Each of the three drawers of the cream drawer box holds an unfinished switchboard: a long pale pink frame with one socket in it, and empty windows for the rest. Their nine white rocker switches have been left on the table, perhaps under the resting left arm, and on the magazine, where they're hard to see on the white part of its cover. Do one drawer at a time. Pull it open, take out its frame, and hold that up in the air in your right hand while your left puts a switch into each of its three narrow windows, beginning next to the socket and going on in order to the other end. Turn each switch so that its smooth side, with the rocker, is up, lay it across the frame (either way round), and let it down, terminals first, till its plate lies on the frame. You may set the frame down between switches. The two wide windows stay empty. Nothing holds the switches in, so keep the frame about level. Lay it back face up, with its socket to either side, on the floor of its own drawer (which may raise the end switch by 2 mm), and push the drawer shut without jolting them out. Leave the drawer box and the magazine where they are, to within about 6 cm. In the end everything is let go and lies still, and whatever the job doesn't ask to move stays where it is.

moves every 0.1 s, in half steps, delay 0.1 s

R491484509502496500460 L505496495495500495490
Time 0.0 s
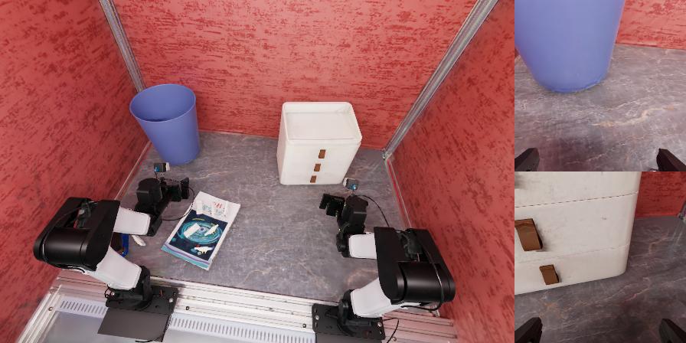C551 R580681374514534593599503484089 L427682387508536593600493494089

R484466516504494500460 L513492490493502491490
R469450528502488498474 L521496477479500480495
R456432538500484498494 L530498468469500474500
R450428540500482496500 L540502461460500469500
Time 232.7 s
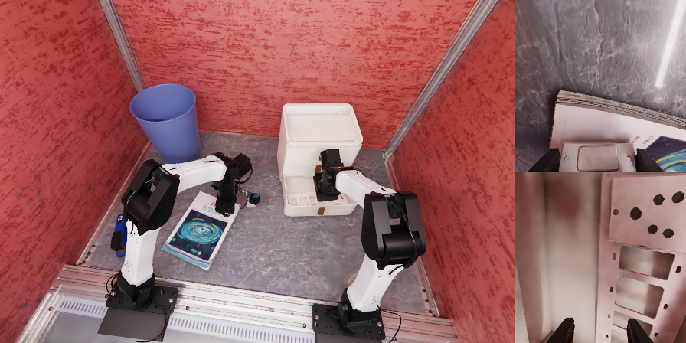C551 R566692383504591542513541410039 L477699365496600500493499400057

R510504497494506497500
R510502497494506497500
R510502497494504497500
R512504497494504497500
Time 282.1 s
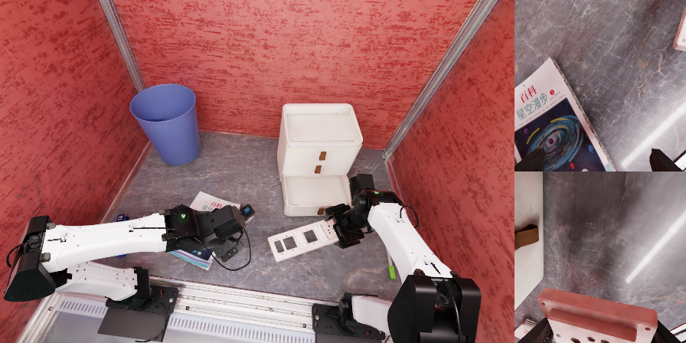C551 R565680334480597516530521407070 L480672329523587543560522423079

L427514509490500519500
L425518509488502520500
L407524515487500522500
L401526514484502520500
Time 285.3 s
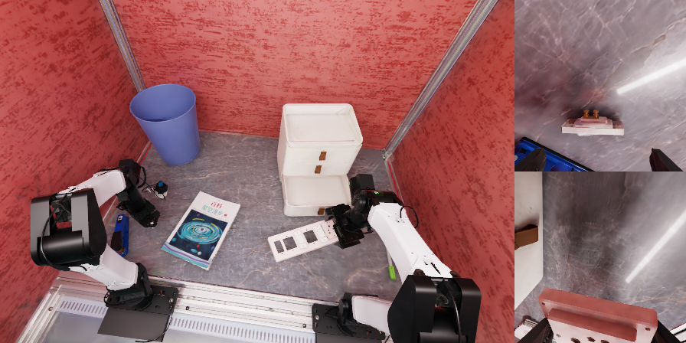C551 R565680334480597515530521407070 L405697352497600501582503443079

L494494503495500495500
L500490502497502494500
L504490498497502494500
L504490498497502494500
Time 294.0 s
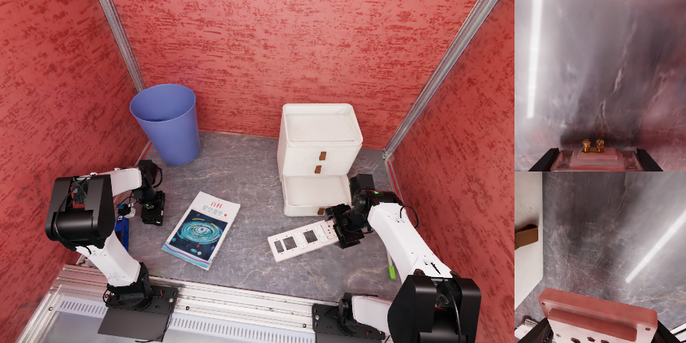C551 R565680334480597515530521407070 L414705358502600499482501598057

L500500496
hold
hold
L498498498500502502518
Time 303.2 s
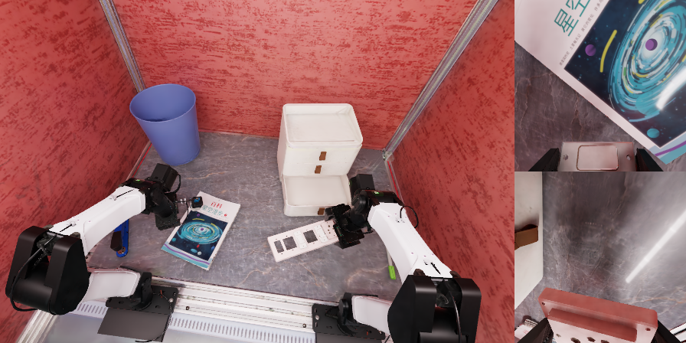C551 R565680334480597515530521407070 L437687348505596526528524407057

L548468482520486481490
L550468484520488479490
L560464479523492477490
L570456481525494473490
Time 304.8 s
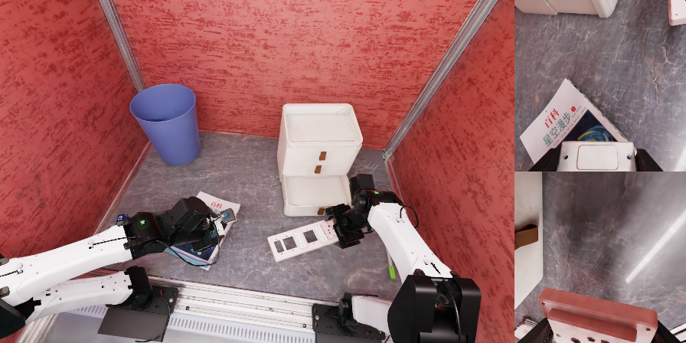C551 R565680334480597515530521407070 L478668331551573546536530412057

L575430491510502450490
L560438495509502457490
L566432494506502453490
L573428489502504449490
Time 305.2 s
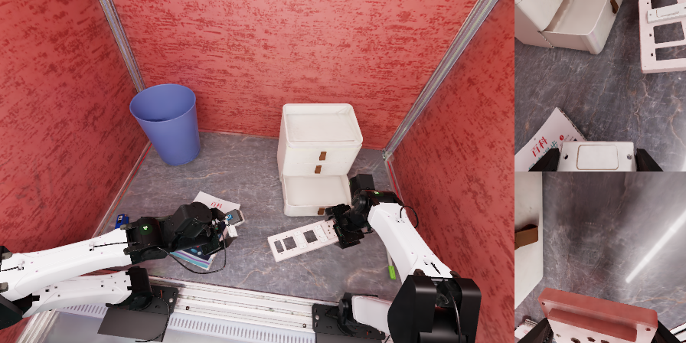C551 R565680334480597515530521407070 L487662329562563546539526412057

L590416479499510442490
L598408478498512436490
L600418478496514436490
L598430476493514440490
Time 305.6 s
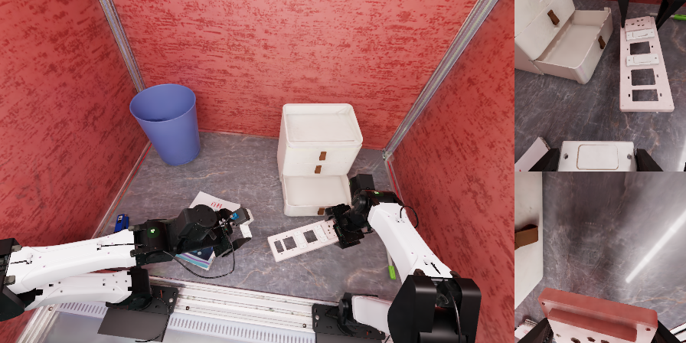C551 R565680334480597515530521407070 L499656325576551540538515409057

L582462480491512455490
L569482484490510467490
L553494490493506475490
L541500493496506480490
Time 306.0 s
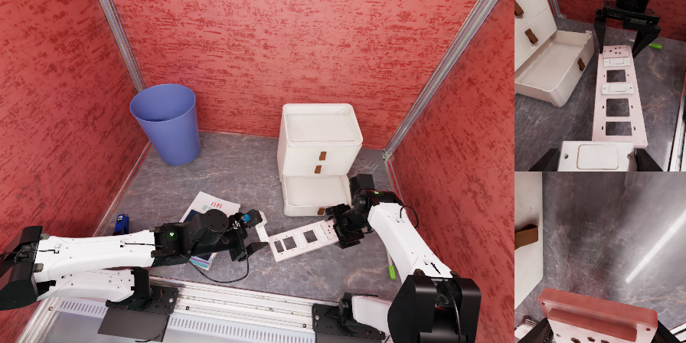C551 R565680334480597515530521407070 L510659322583546532534504406057

L528486495500504482490
L526482499500502482490
L526480499502502482490
L524480501502502484490
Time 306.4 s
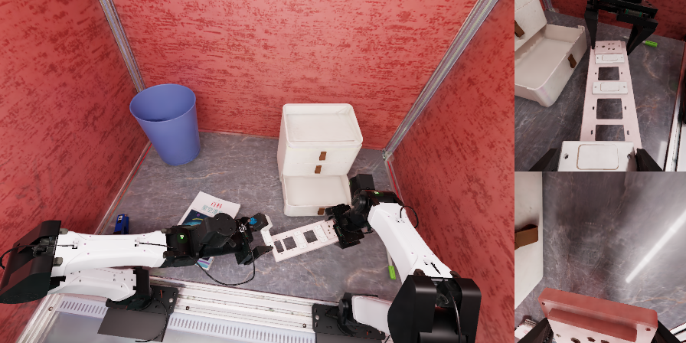C551 R565680334480597515530521407070 L513663321583547530533501406057

L522482501502502484490
L522478501504502481490
L522478501504502481490
L522482499504502483490
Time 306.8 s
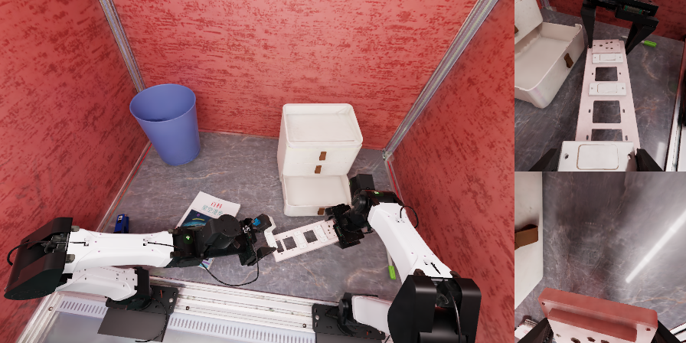C551 R565680334480597515530521407070 L515666321584547529533500406057

L520480500502502484490
L520480502502502484490
L518480502502502486490
L516476502504502485490
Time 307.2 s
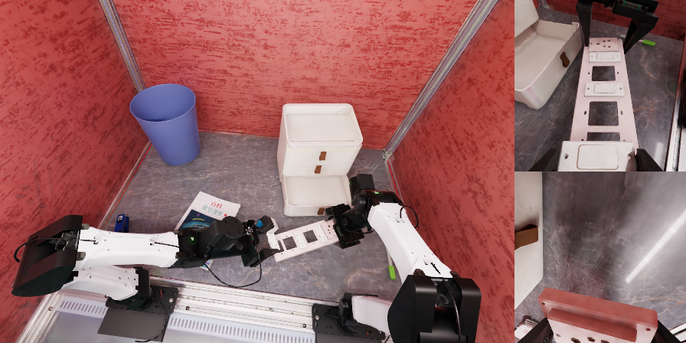C551 R565680334480597515530521407070 L516668321584547528532498405057

L512472503504500485490
L510466503506500483490
L510466503506500483490
L508468503506500485490
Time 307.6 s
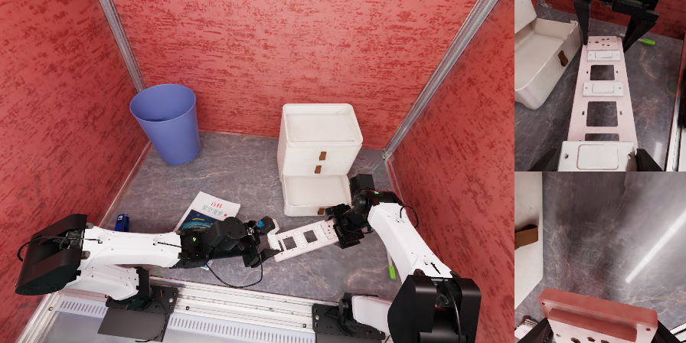C551 R565680334480597515530521407070 L517668320584546528532498405057

L508470503504500485490
L506474503505500487490
L504476502503500490490
L502482502503500494490
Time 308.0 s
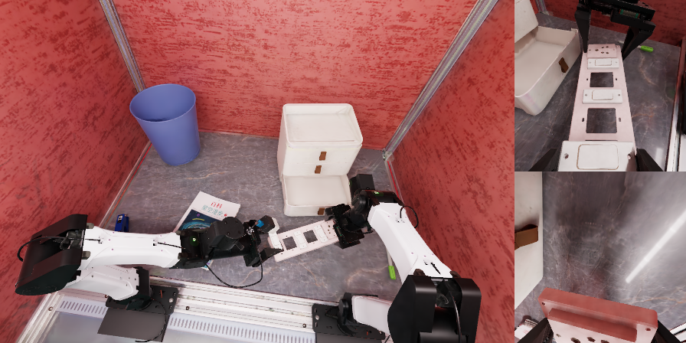C551 R565680334480597515530521407070 L518666321586543528532498405057

L500488502
L500490500
L500494500
hold
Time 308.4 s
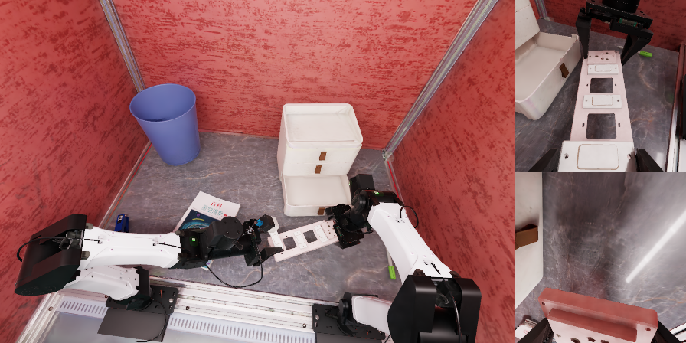C551 R565680334480597515530521407070 L518664321587541528532498405057

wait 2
L502510500
L506520499500500498490
L508526501500500496490
L512532501
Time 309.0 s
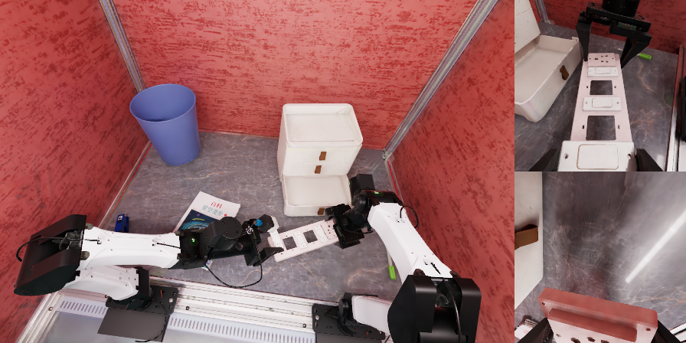C551 R565680334480597515530521407070 L519665321588539528532498405057

L514534502498500496490
L516528502497500494490
L512532501
L510532501
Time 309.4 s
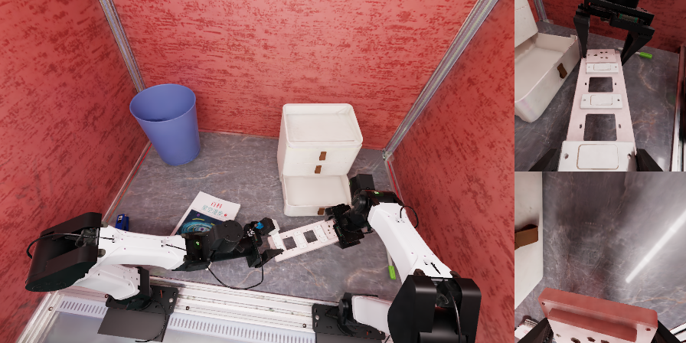C551 R565680334480597515530521407070 L520669321588538528532497405057

L508530499
L506524499
L504520500
L504518500
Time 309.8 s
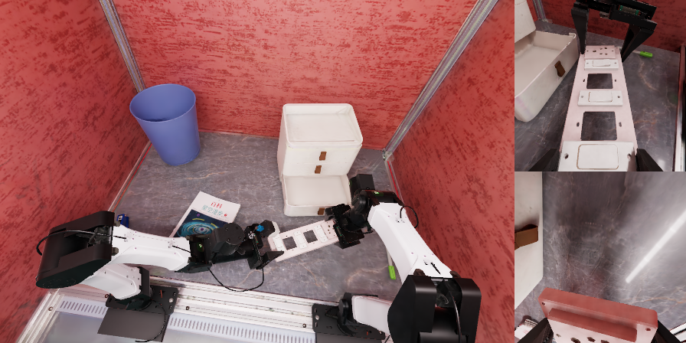C551 R565680334480597515530521407070 L521671321589536528531497405057

L504522500
L502526500497500504490
L502530500497500504490
L500530500497500504490
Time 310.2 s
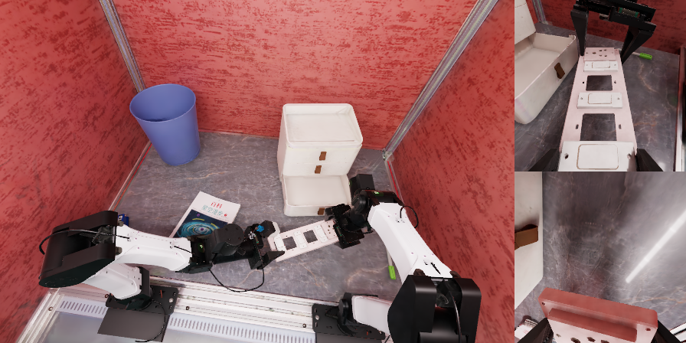C551 R565680334480597515530521407070 L521672321589535528531497405056

L500532502497500504490
L502530502497498504490
L502530502
L500526502
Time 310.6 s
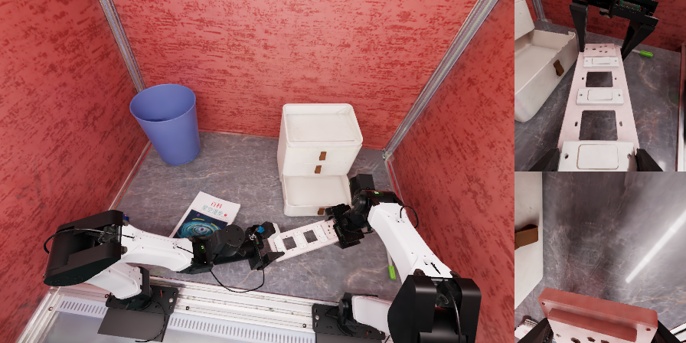C551 R565680334480597515530521407070 L521674321589536528531497405056

L500522500
L500520500
L500520500
L500520500
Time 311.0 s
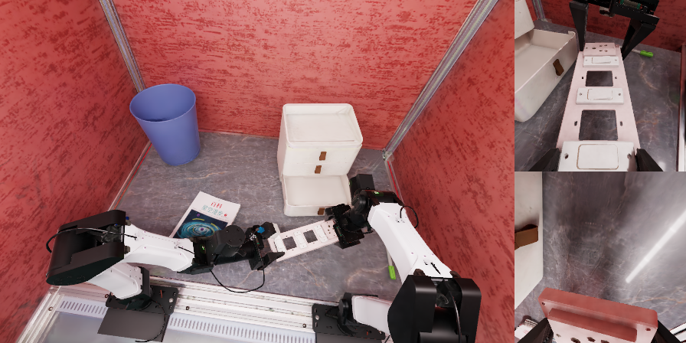C551 R565680334480597515530521407070 L522674321589535528531497405056

L500522500497500504490
L498520500
L498512500
hold
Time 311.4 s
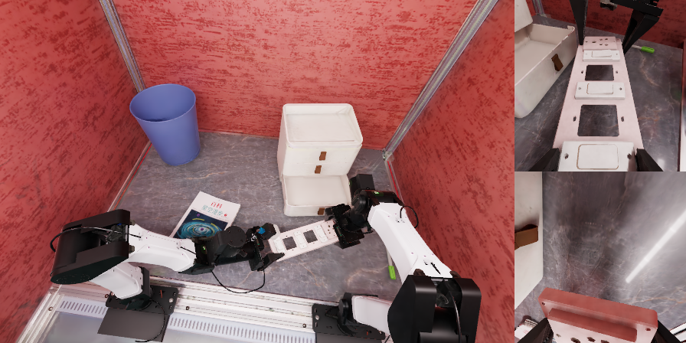C551 R565680334480597515530521407070 L521676321588538528532496405057

hold
hold
L500500500500500500514
L500498500500500500514
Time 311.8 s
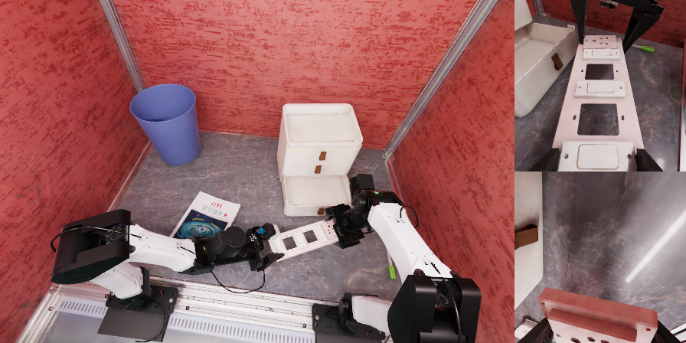C551 R565680334480597515530521407070 L521676321588538528532496405057

L500498500500500502513
hold
hold
hold
